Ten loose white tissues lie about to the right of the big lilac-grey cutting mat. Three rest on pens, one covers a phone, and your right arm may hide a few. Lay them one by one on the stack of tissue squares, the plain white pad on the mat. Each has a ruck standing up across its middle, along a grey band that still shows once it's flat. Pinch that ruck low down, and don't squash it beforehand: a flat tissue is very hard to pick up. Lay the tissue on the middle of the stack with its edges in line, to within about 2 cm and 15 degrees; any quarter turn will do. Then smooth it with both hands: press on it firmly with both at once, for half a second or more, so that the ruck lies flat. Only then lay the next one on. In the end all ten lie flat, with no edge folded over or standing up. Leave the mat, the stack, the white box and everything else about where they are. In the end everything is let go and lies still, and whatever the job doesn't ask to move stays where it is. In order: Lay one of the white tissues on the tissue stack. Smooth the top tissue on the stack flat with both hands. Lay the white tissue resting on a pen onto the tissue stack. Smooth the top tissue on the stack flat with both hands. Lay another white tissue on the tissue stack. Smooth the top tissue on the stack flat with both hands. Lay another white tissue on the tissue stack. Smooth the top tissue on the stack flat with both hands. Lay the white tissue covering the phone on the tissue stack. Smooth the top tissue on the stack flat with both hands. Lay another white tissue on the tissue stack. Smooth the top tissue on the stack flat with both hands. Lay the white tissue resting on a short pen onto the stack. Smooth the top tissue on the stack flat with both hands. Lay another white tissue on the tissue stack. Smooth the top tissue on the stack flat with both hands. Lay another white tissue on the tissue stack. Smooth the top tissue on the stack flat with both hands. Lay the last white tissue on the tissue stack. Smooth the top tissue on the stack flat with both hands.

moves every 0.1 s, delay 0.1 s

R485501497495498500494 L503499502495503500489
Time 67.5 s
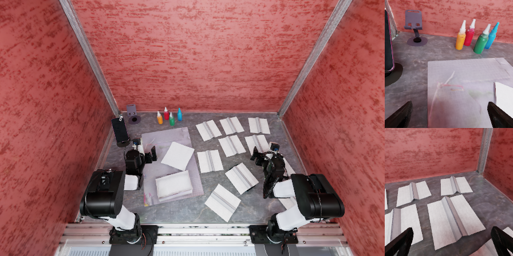C551 R603695373516522596598504483095 L443701378502535594600491502095

R470502494489496500494 L506498504490506500489
R462501492486495499500 L509494507488508500494
R462501492484496499493 L511488509488510499489
R466508492481498499493 L511492506486510499489
R468512490480499499500 L510497503484510499494
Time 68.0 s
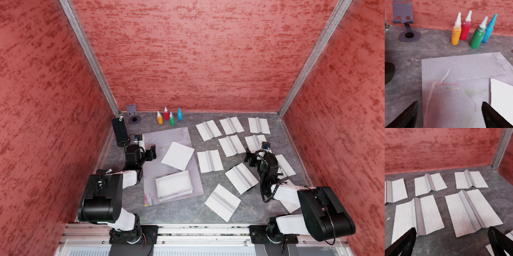C551 R589693371507532594600502492085 L445700380508546589599490496078

R468512488479499498493 L510498501483510500488
R467510488479499498493 L510496501483511500488
R468506488481500498500 L509496501484511499494
R467505488481500498493 L509497500483511499489
R467507487481500498493 L510502499482511499489
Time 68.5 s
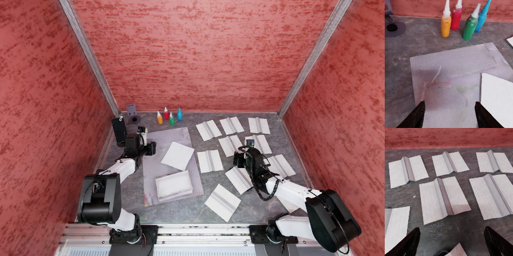C551 R572696368499553585600499501076 L448697383517560578598488487061

R469509487481499497500 L511505498481511499494
R469509486480499497493 L511504497481511499488
R468508485480499497493 L511503497481511499489
R467507486481499497500 L511501497481511498494
R466508485481498497493 L511501496481511498489
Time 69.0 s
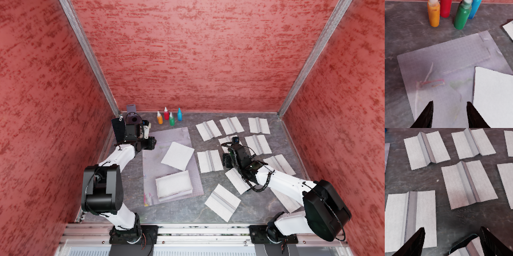C551 R555697364495570571600499508065 L451696386525574562597485480042

R465510484481498497493 L512502494481511498489
R463510483481497498500 L513502493481511498493
R475508486486498499500 L511503491485509498500
R479514486488499499500 L511502490484509498489
R479521487489500498500 L511502490483509497489
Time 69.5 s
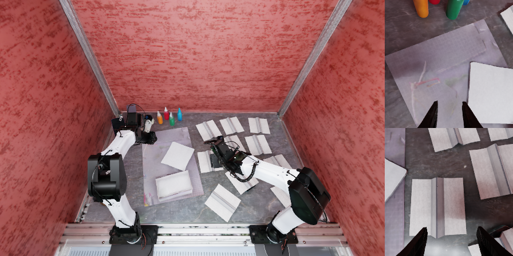C551 R540699361492582557599499514059 L453696388530584546594480474029

R473523489490499498500 L512500493483510497494
R479516492493499499500 L511501491487508497500
R490506495496501500500 L513503487483510497489
R498499499 L515502487479512497489
R499497500 L517503491477514497485
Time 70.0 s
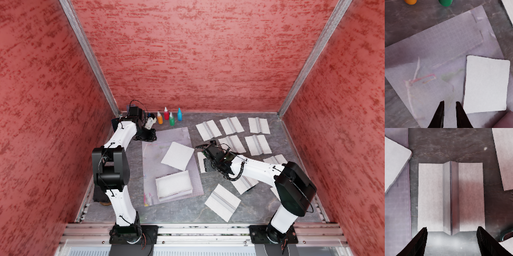C551 R533706357493587549599499516059 L455696390534589530592475470013

R499497500 L518507485475514497490
R499497500 L515513474479511497500
R499497500 L512514470484507496500
L509512471488504496500
L508510478492503497500
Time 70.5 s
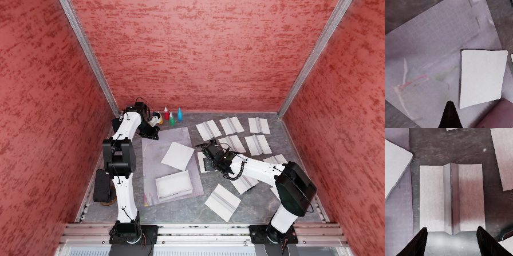C551 R533705358493587549599500515059 L458699390536593510588469464000

R501502499 L508506483495502497500
L508505485496502497500
L508502487498502497500
L508498490499502497500
L508494491500502497500
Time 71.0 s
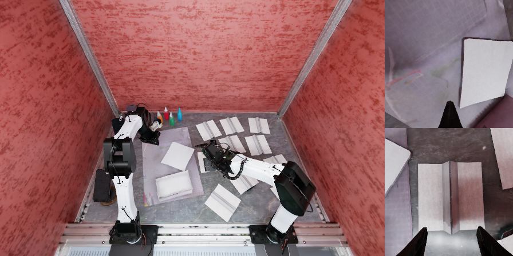C551 R533706357494587548599499515059 L458706386537593504588467466000

L507489493501502497500
L507488493500502497500
L507487493500502497500
L507487493500501497500
L506487493500501497500
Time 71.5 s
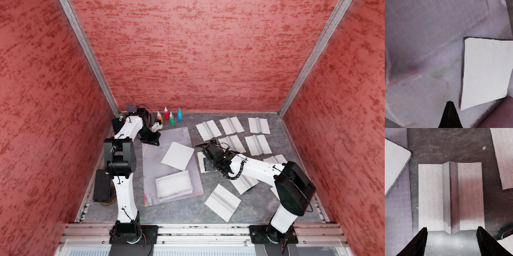C551 R533706357494587548599499515059 L459706386537593504588467465000

L505491494
L503497494
L501503495
L500504497
L499504499
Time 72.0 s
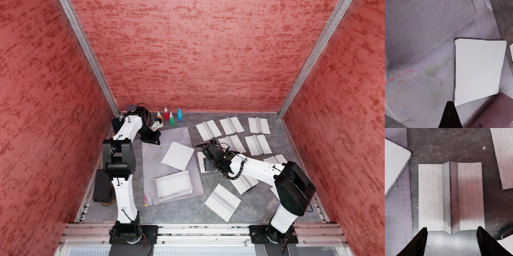C551 R533706357494587548599499515059 L460703385539592505586465464000

L499503500
L499503501
L499503501
L499503501
L499503501
L499503501
L500503501
L500503501
L499503501
L499503500
R499510501500499500500 L500502500
R499519502500498500500 L500502500
R500521501 L499502500
R503525499 L500502500
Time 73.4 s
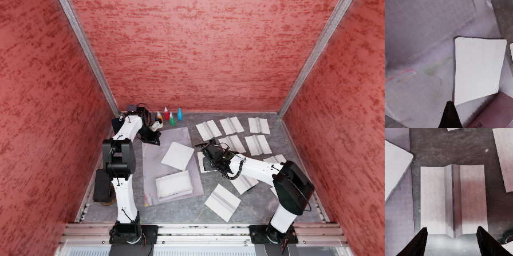C551 R532707358493587549599500515059 L460703384539592505586465464000

R504524498
R504523499
R504520498499498499500
R505518498
R505516498
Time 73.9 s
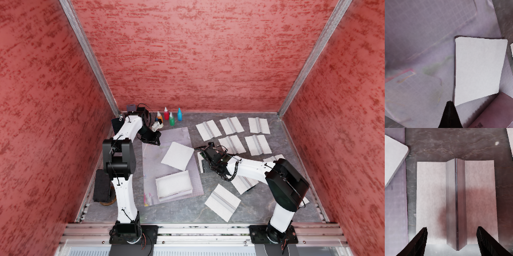C551 R531713359492587549599500517059 L460703384539592504586465464000

R505517498
R506518498
R506519497
R507516497
R507513496
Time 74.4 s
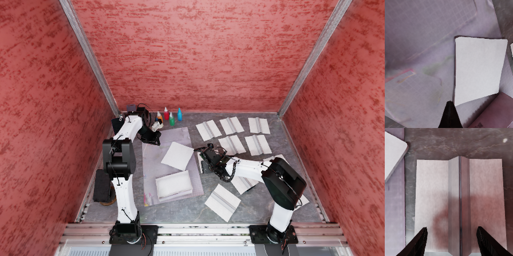C551 R530716360491586550598500518059 L460703384539592504586465464000

R508510496
R508509496
R509510495498500498500
R509510495497500498500
R508508496498500498500
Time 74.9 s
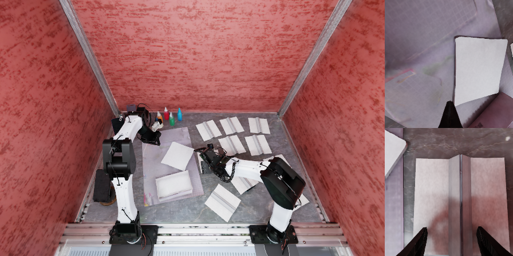C551 R531718359491586550598500518059 L460703384539592504586465464000

R505504499
R503502499
R503502499
R503502499
R503502499
R503502499
R503502499
R503502499
R503502499
R502502499
R502502499
R503502499
R502502499499500499460
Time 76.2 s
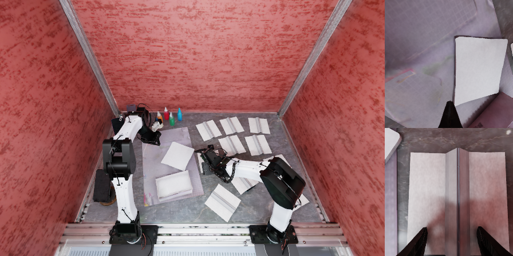C551 R531719359491587549598500518059 L460703384539592504586465464000

R502502499499500499460
R501502497498500499460
R498504494497499499480
R498504493497499499493
R498504494497499499500
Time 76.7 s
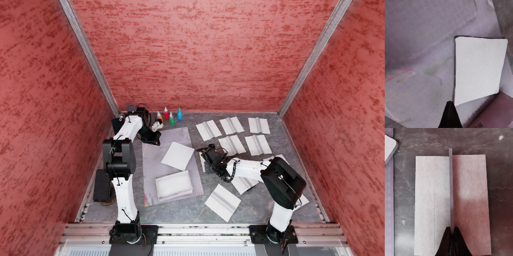C551 R533718360492586551599499517002 L460703384539592504586465464000

R498504494497499499500
R499504495
R499487495
R500471496
R499455497499497500498
R499444498501494501498
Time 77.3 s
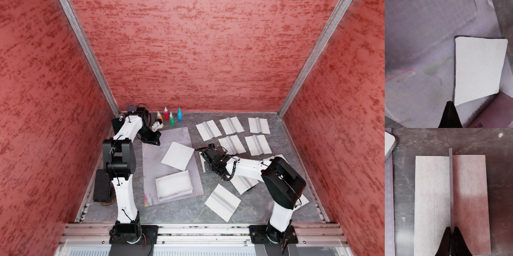C551 R533717359494588546598497517003 L460703384539592504586465464000

R495434503504487504498
R491428510507481506498
R490431513507477507498
R490437513507475506498
R484444513507473506498
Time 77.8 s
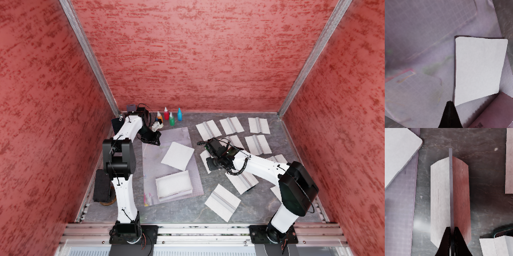C551 R533702356487591539594499534002 L460703384539592504586465464000

R478448513508472506498
R471452517509471507498
R466457519509471507498
R459467522508472506498
R455474523507472505498
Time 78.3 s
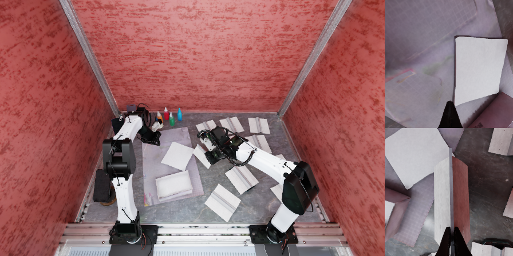C551 R526691358472591531578502563002 L460703384539592504586465464000

R452478523507472506498
R449478522507472507498
R462478517508479507498
R464480516508479507498
R465482514507479506498
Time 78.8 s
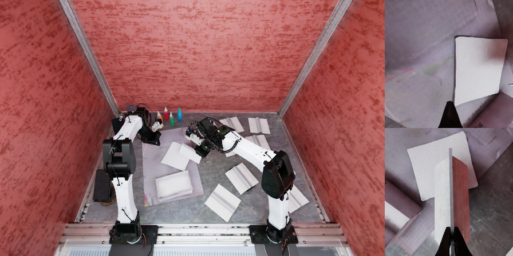C551 R512692365463591519556505582002 L460703384539592504586465464000

R466481515508482507498
R470486513508487506498
R475488509507491506498
R475487512508494506498
R476486513508495507498
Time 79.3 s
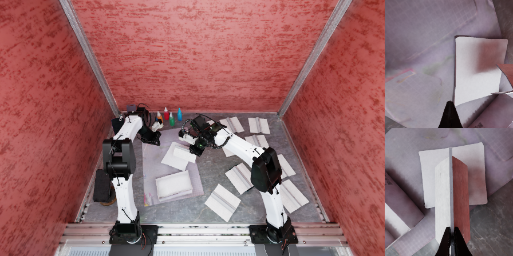C551 R504695367461591512543507590003 L460703384539592504586465464000

R478485513508496507498
R479482514509497507498
R479482514509497507498
R479481514509497507498
R480482514509498507498
